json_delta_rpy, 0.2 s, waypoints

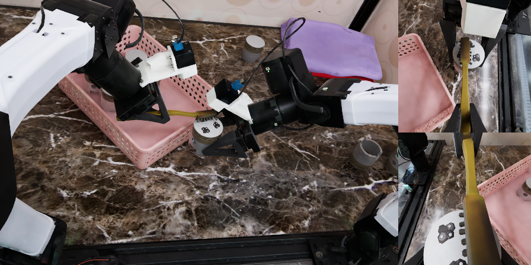R 195 9 138, -2 83 -55, 100 1 -1, 55. L 195 103 200, -1 -68 -73, -99 -12 12, 10. Camera -251 195 703, 61 -23 -76, -13 -97 19

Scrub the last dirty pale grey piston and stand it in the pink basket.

{"right": {"position": {"x": 1.1, "y": -1.4, "z": -1.2}, "rotation": {"roll": -0.4, "pitch": 0.0, "yaw": -0.4}, "grip": 0.16}, "left": {"position": {"x": 3.6, "y": 0.0, "z": -5.4}, "rotation": {"roll": 0.5, "pitch": -0.5, "yaw": 1.2}, "grip": 0.00}}
